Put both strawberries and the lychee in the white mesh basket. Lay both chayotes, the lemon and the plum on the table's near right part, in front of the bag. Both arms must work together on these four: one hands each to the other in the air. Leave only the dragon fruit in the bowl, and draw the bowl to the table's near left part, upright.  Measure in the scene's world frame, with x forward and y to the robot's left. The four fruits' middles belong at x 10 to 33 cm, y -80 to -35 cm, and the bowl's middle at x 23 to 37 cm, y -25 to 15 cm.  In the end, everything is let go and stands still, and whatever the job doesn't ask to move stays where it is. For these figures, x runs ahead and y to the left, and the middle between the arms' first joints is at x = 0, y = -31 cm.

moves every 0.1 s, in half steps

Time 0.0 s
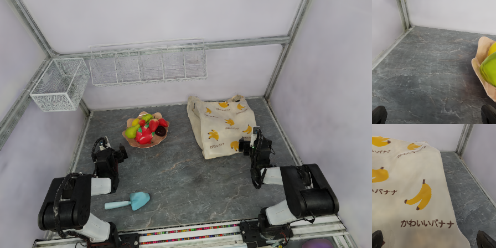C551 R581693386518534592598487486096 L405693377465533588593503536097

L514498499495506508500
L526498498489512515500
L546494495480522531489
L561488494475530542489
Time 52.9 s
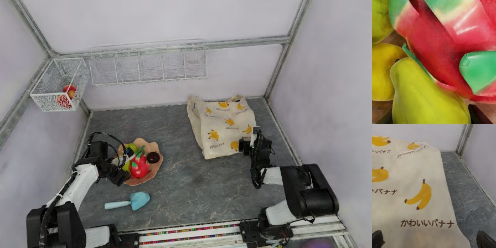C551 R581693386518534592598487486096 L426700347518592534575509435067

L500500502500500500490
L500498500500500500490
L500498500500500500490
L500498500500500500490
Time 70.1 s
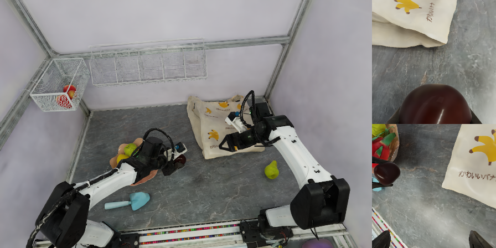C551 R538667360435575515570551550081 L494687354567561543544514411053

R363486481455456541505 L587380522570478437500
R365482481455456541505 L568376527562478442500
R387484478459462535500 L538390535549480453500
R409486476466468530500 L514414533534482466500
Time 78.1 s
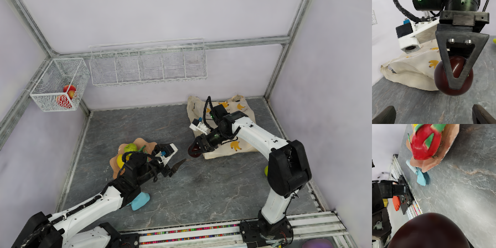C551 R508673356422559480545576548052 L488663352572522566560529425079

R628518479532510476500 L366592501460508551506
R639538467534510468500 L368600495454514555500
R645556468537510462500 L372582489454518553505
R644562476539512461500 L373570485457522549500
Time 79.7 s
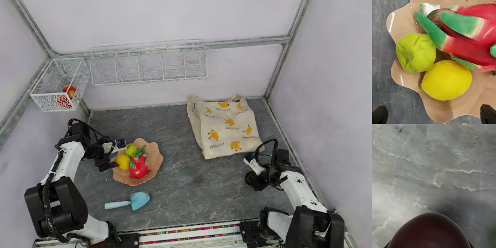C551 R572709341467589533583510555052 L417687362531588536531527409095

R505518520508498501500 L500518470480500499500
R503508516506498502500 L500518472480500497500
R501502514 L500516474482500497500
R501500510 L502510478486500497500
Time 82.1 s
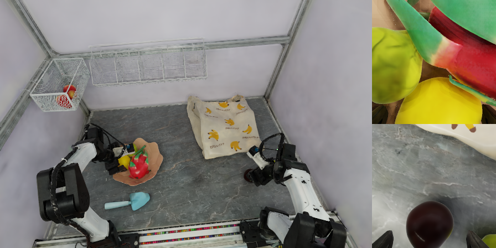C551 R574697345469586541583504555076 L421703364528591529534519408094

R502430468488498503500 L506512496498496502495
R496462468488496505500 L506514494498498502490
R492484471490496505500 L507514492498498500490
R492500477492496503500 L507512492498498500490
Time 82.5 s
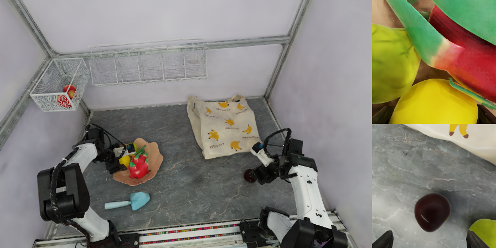C551 R575691342468587538583507555076 L421704364528591529534519408081

R493500485494498502500 L502506496498498500490
R495498492 L502502498500500500490
R496498494 L502500498500500500490
R498498496 L500500498500500500490
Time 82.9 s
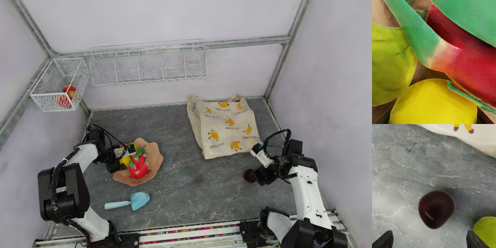C551 R575691341467587536583508555076 L422705364528592529535519408070

L500500498500500500490
L500500498500500500495
L500500498500500500495
L500500498500500500495
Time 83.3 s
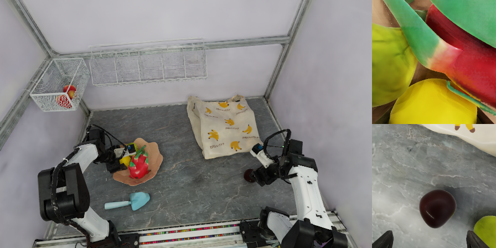C551 R575691341467588536583509555076 L422705364528592529535519408070

L500498498500500500505
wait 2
R492492503500498502500 L496478498
R486484505498496506500 L492456497502500498500
R469472510493494510500 L480430495507498488500
R457468509489494513500 L472404496513498481500
R441464510483492519500 L460376495520496465500
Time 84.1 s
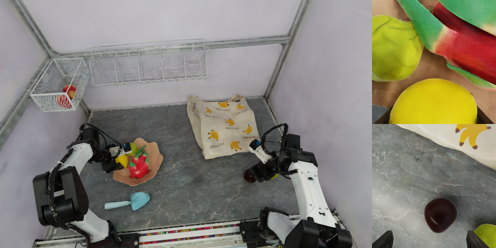C551 R571685343464587534580510560076 L418698362530590531539518410070

R435462510480494523500 L462360491525498452500
R429462511476494524500 L493366487526502446500
R425462509474494526500 L527380484526504442500
R421466509472494528500 L583402482526506442500
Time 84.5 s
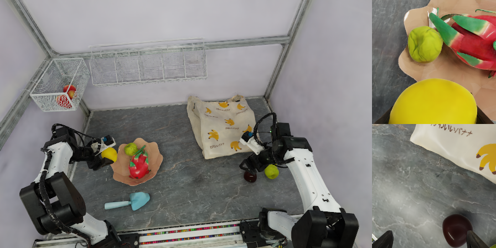C551 R560678347453585524574522564076 L413683361546578541548517414070

R421468509472494528500 L615414488528504442500
R419470509472492528500 L643436490526500446500
R419472510472492530500 L658450499526498448500
R417472512470490530505 L660456511526494450500
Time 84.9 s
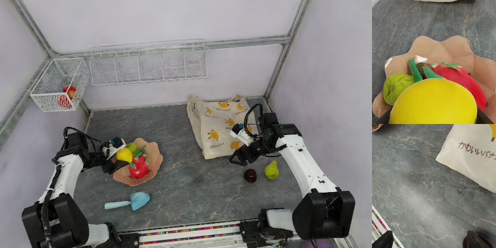C551 R548673350442580512566537566077 L435678355562563546550513415070

R415474512470490530505 L651452520527490450500
R413476512470488532505 L644446530529488450500
R413478510470488532500 L642442534529486450500
R413478510468488532500 L640438538531484452500
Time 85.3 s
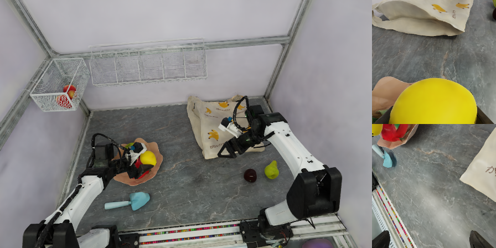C551 R536669354431573499555553565082 L461680352574547549552506415070

R411478510468488532500 L635432541533480452500
R411480510468486532500 L633426543535476452500
R413482510468486532500 L633424547535474450500
R421484509470488530505 L629424547536472448500
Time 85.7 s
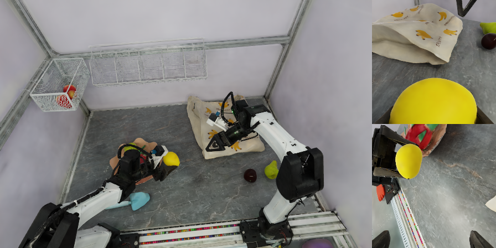C551 R523667358423562485541567562083 L486680352579532552554502416070

R429486505472490528505 L627420545538472446500
R446486500476492522500 L599414541537472450500
R456488499479494519500 L575406539535474454500
R472494496483496513500 L539396543533478460500
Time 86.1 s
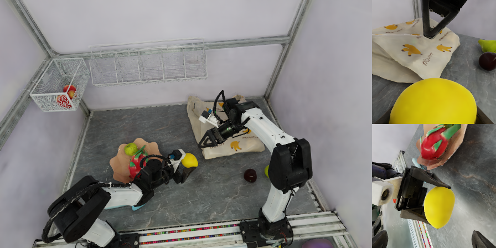C551 R515665359418553477532574559086 L503682352578520559560500420070

R482498493485498509500 L517396541530482466500
R490502493488498505500 L504412532526488474500
R492504493488500503500 L504430524521492479500
R492506493488500503500 L507440519517494483500
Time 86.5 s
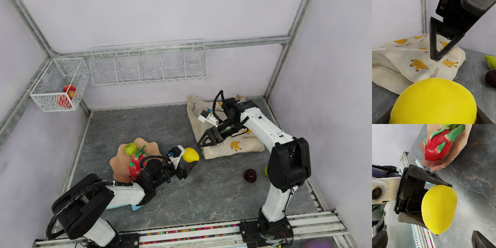C551 R514664359417551476530576558086 L504676355576511564564500423070

R492506493490500503500 L507446519517496485500
R492508493490498503500 L507450515515498487500
R496508494492498501500 L505464508511500491500
R498506496 L502480502506500494500
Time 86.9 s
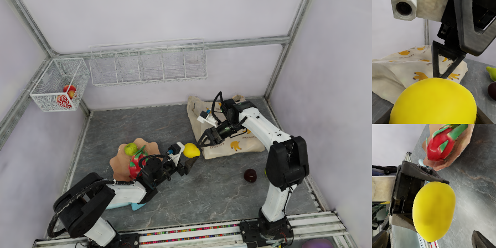C551 R513665359417549474529579554086 L505670357576503565565501424070

L500492500
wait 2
L500504500
L500504500
L500504500
L500504500
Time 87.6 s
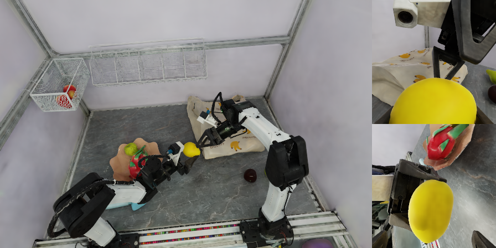C551 R513665359417548473529579554086 L505669357576501565565501424070

L500504500
L500504500
L500504500
L500504500
R484504495505504492500 L500504500
R466508492509508487500 L500504500
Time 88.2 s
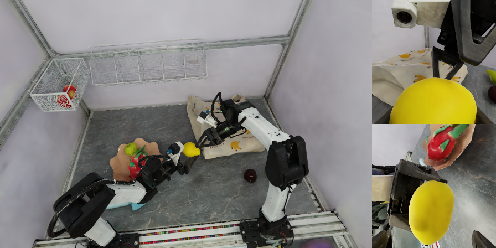C551 R512665358417549473529579554086 L505669357576501565565501424070

R455516489509508487500 L500504500
R454518493513510487500 L500504498
R460520505513512491500
R463526512511512493500
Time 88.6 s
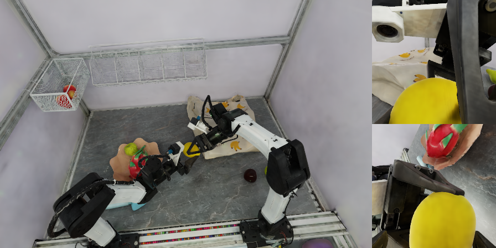C551 R504669353420553473532578554086 L505670357576502565565501424070

R477516516510512495500
R489504519510510497500
R498498522512510497495
R503496518510508499495
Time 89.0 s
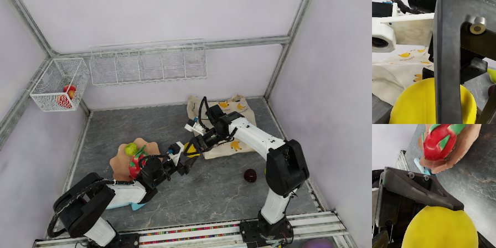C551 R501671354419553474534577554084 L505670357576502565565501424070

R503496514510506499490
R505496512510506497490
R505496510508504497490
R503494508506504498490
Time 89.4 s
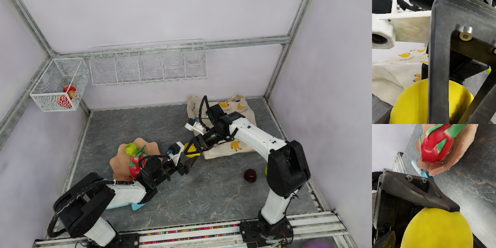C551 R501671355420555477536575556070 L505670357576502565565501424070

R502496504504502500490
R500498504502502500490
R500494502502500502490
R500494500500500502490
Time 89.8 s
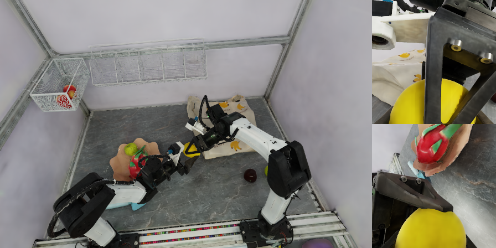C551 R502671356420557479538574556055 L505670357576502565565501424070

R498492498500498504490
R496492496500498504490
R498492496500498504490
R498492498500498504490
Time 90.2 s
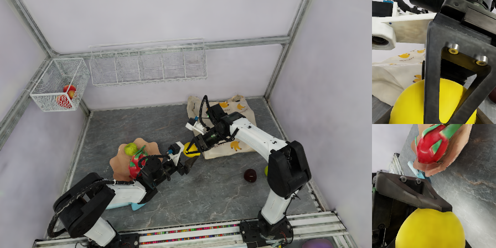C551 R502671356420557479538574556049 L505669357576501565565501424070

R498492498500498504495
R498492498500498504495
R498494498500498504495
R498494498500498504505
R496494496
R496494496
R498494498
R498494498
R498494498
R498494498
R498494498
R498496498
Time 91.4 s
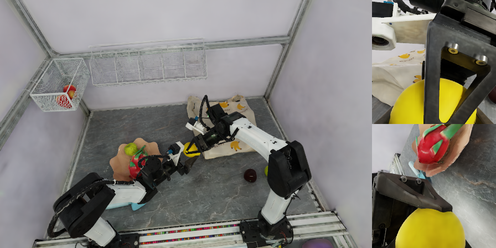C551 R502671356420556479537574556049 L505669357576501565565501424070

R498496498 L500504500
L500504500
L500506500
L500506500
L500506502
L500506502498500502525
L500506502498500502525
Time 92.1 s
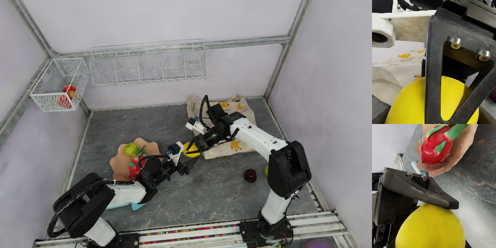C551 R501669355418553478534575556049 L505670357576503565565501424086

L500502500498500502516
R503518508501504490500 L500490500
R505526512499506488500 L500482500506500494500
R505526512499506488500 L500480502506500494500
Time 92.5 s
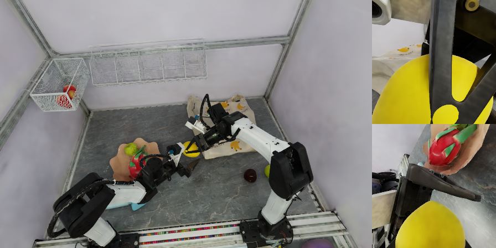C551 R501667354417551477531576557049 L505672357576506565565501424094

R505526510499506488500 L500480500506500494500
R503524510499506488500 L500482500506500494500
R501520508499504490500 L479484481506500494500
R502516506498502494500 L456488463
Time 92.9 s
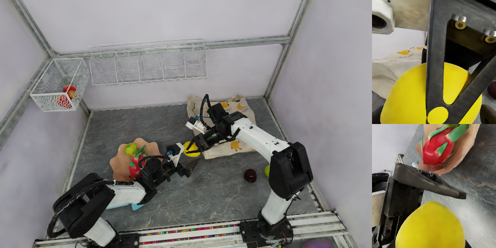C551 R502669355419555479535574557049 L503672355576504565565501424094

R524502508500500496500 L429490453496494498500
R545484509502498496500 L417480460492488495500
R570494501515494491500 L412486490478474497500
R589514494525492484500 L415512514460464501500
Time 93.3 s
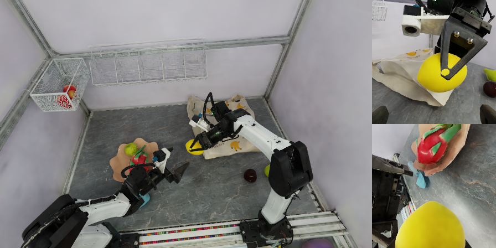C551 R507669358421558482538571560049 L491666349572501570570497428094

R604548475538486473500 L413536534443454506500
R615562462550482465500 L407552542435448510500
R621568458559478462500 L403548545433444507500
R621572466565478460500 L399544545433442507500
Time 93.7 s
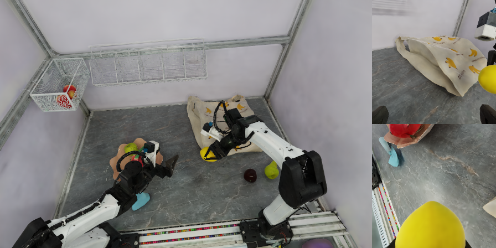C551 R523679353432573491544550575049 L478667355553520582585481450094

R620576476567476458500 L397550539431442505500
R617578484569476457500 L395552535431442505500
R611580490567478460500 L394556529431444505500
R603584493563478462500 L394558525431444505500
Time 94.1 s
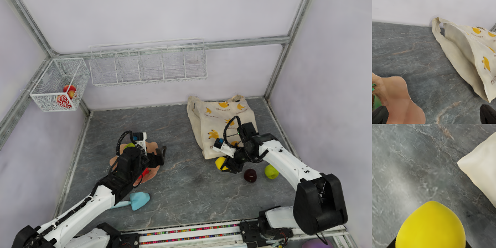C551 R541692348448585509543517589049 L463671363529544585594471483094

R574590501548482471500 L394566521431444505500
R547594509535486480500 L397566515432444503500
R523580516525490490500 L397566513434444503500
R513564519518494495500 L397562511434444503500
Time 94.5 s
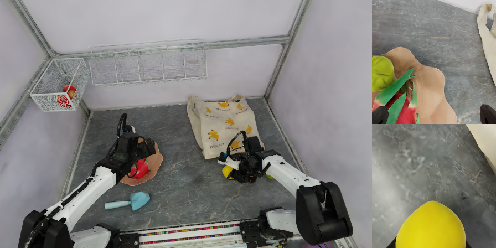C551 R548706346456588518538501592049 L449678369507567574594470518094

R505544518514496499500 L397560507436446504496
R503536514510498499500 L398560503436446504500
R504524506506498500500 L412552494444454504500
R506516502 L429544487450462503500
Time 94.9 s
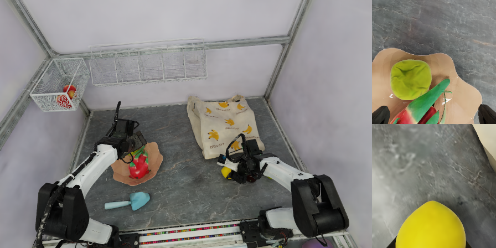C551 R548711349456587521537496593049 L435685375491583554585478548091

R504510498 L456530475464476504500
R504508494 L472520472474486504500
R505510490 L484512471482494505500
R505510490 L486510477486496505500
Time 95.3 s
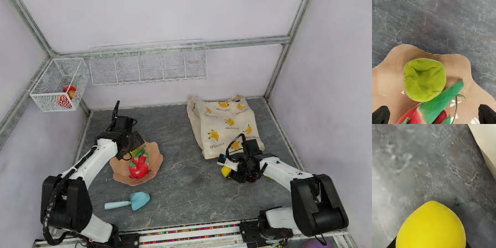C551 R548711349456587522537495593049 L432687374489588547581481555091

R505508490 L485506481488496505500
R502504494 L487506481488496505500
R500502496 L487504483490496505500
R498502496 L491506487492498503500
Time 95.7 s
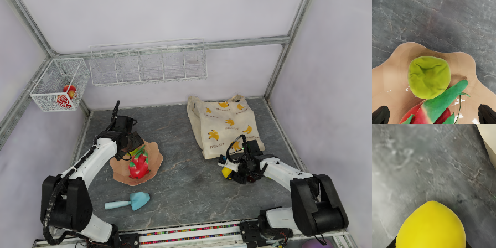C551 R549712349456587522537495593049 L431687372487589544581484556091

L493506491494498504500
L496506496
hold
hold
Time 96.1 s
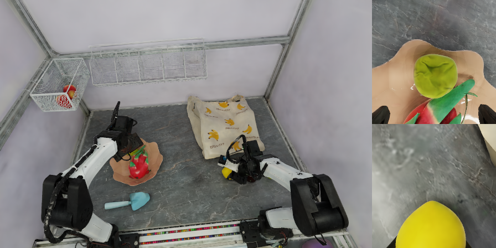C551 R549712348456587522537495593049 L430688371485590541581487557091

hold
hold
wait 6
R500500498500500500514 L501522514502492496500
R500500500500500498512 L498544526502484494500
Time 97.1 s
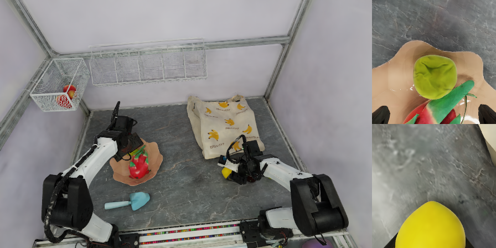C551 R549712348456587521537496593056 L430689372485590542580486559091

R500500500500500498520 L496564534502484494500
R502498502500502498512 L492572534500486494500
R506472500500502500507 L486568529502492496500
R510446499 L484568523500494498500
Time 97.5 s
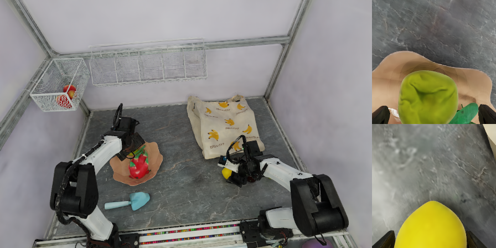C551 R549712347456588520537497593072 L429698378484590541576484563091

R512414499 L491550511
R512392503 L496532504
R512396495 L498518496500500498495
R511412485 L497516492498500498495
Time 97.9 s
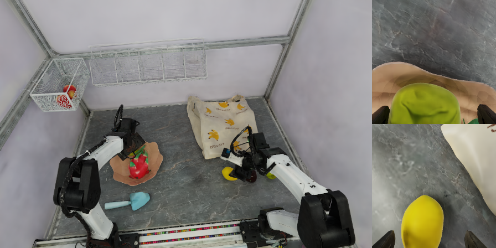C551 R551697349456586524539494592072 L429701381484589542575483564088

R507446480494498498500 L497518488496500498490
R503470482494496498500 L497518486496500498490
R503486488 L499516488496502498490
R502486496 L500508494498502498490
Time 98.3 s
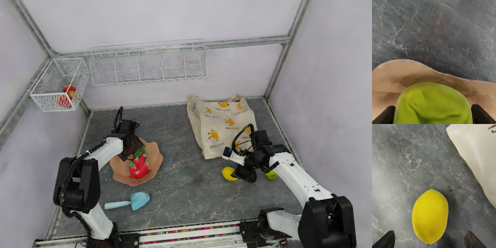C551 R552694346457588520538498592072 L428703379484590541575484565074

R500484504 L502500498500502498490
R500484506 L502498500500502500490
R499486508 L502498500500502500490
R500492504 L502498500500500500490
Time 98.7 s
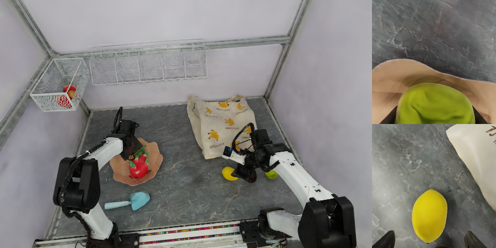C551 R551692347457588521537497593072 L428703379485590541575483564060

R500494502 L502498500500500500490
L502498500500500500490
L500498500500500500490
L500498500500500500495
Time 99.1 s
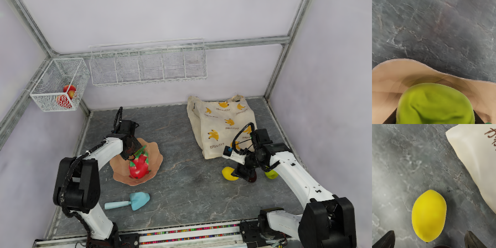C551 R551692347457588521537496593072 L428703379485590541575483564057

L502498500500500500495
L500498500500500500495
R492490501500504506500 L494488504510500501505
R484480501499506510500 L485480507518500499500
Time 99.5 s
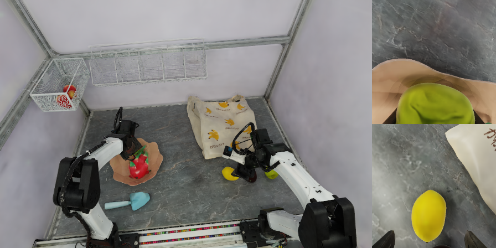C551 R551691347456587522537496593072 L428703379485590542575483564057

R466464502499510518500 L477468510528500500500
R452452501496514526500 L469456516536500500500
R436446500492516534500 L472436528538504499500
R430444501489520539500 L477420539538506495500
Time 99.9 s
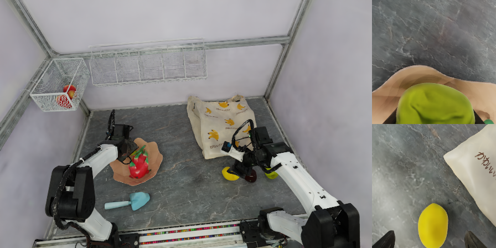C551 R545684347449582524542500591072 L424700379485584552574474562057

R426448503489522543500 L495402544531512490500
R425448507491524545500 L511394541521516485500
R423450511493524548505 L551396524510524477500
R425456513491524547505 L584402504502530468500
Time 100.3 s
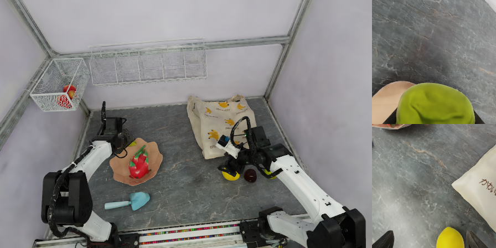C551 R535676347436572527549512586075 L426687384496580560574463555057

R425468511491524547505 L619428466489538461500
R427474513489524545500 L644450442481542457500
R429472515491524547500 L661464429475544452500
R429468519495524548500 L662466425475542450500
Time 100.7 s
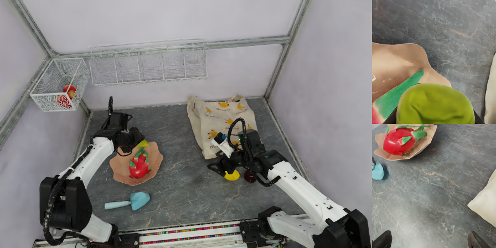C551 R525674347426560529554527580078 L445682377522584550577453544057

R431468519497524548505 L657460427475540448500
R430466521497526548505 L657456429476538446500
R434464528499528548505 L659452429476538446500
R436462530501530550500 L659452429476538446500
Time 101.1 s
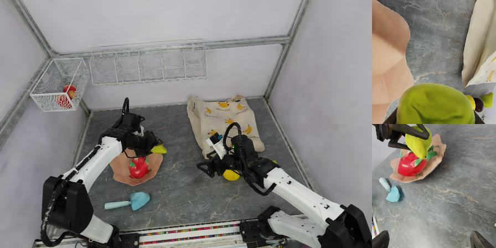C551 R514672346418547533553542574084 L468679367550581532572441536057

R442462532501530546500 L657456431473538448500
R446464532501530544500 L655462432473538448500
R458466533503526538500 L632470445475532456500
R468470530506524532500 L609472457481526463500
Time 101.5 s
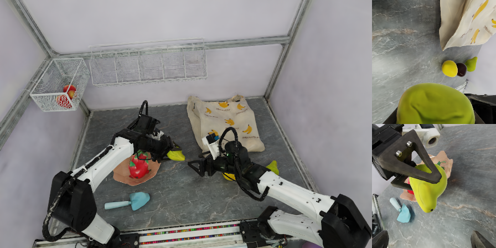C551 R506670347414535539552552568085 L489676356569572512566432532057

R482472527506518524500 L569472481488514471500
R491476521507514519500 L542472497495508480500
R497482518507512513500 L526474504499504486500
R499488514507510509500 L520478505501504488500
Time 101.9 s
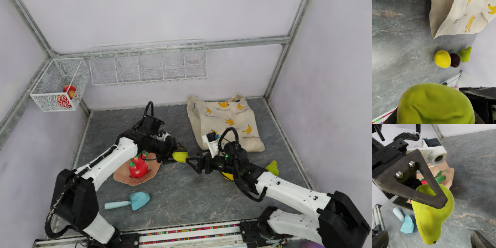C551 R505668348414530542552555565085 L494675354574567507562429533057

R499492512505508508500 L518480505501504490500
R499494510506506506500 L518482505501504490500
R497494508506504506500 L514486503501504492500
R498492506506502506500 L510492501
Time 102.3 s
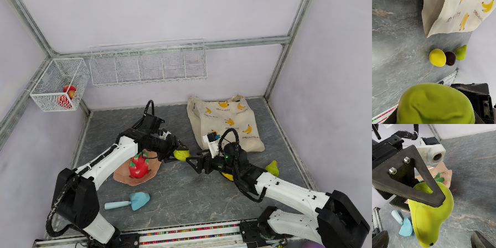C551 R505668349415528545552556565085 L496673355576564506560426532057

R498490504506502504500 L506496498
R498490502
R500494502
hold
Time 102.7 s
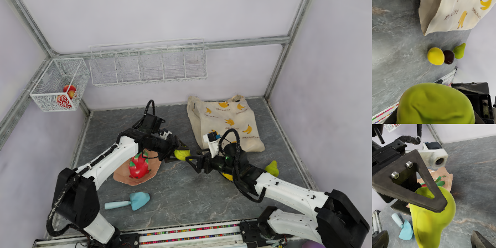C551 R505667350415526546552555565085 L497672354577564505559426531057

hold
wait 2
R483504509506492500500
R469510516514484501500
R450512525516482501500
